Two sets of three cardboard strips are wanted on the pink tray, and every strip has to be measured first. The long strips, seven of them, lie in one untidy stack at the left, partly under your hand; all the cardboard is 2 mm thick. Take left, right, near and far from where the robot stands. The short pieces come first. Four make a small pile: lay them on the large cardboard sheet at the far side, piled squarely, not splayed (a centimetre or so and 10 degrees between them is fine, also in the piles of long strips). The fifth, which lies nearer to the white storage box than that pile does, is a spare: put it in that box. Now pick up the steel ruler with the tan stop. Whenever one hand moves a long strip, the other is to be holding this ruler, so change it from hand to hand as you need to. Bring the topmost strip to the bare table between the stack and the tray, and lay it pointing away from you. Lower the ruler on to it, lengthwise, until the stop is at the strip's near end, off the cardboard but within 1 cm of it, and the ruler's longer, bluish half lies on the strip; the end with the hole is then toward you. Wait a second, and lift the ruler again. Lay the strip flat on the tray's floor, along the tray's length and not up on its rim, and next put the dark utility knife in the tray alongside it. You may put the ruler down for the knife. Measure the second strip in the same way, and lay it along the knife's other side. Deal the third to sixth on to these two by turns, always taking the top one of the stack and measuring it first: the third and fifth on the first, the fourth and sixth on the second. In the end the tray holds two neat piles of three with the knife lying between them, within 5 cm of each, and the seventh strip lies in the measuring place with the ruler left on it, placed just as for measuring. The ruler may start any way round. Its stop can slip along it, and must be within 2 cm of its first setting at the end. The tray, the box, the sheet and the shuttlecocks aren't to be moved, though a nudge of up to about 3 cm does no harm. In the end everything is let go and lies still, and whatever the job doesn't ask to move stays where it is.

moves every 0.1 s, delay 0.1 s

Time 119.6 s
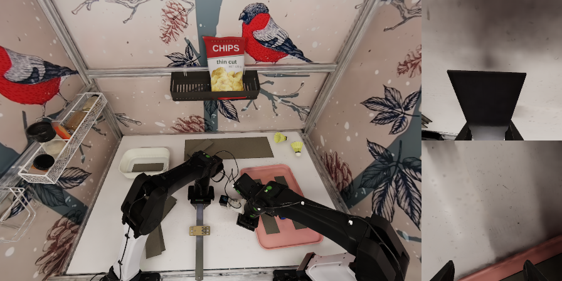C547 R527685316481598510527495596062 L487690329491596474599510503027

R457511473497477495500
R462511479497484495500
R466513486497492495500
R465513492497497496500
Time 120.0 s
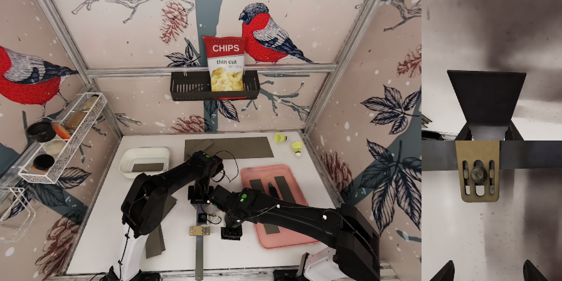C547 R511686308481598505500495600062 L487690329491596474599510503027

R471514494497500496500
R476513496497502496500
R483512496498502496500
R486512496498502496500
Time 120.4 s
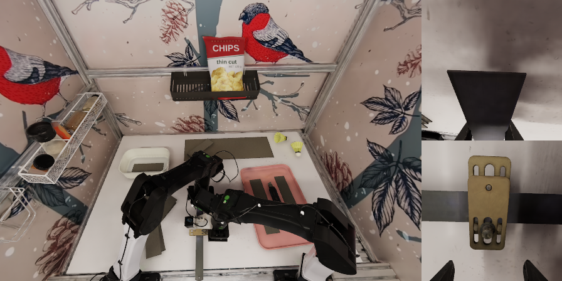C547 R500687308481598504497495600062 L487690329491596474599510503027

R490512495497502496500
R492513496497502496500
R497513496497502495500
R500513495497502495500
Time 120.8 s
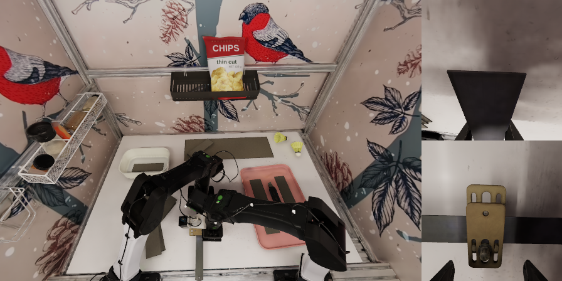C547 R496687308480598504497495600062 L487690329491596474599510503027

R502512495497502495500
R503512494497501495500
R504513495497501495500
R504513494497501495500
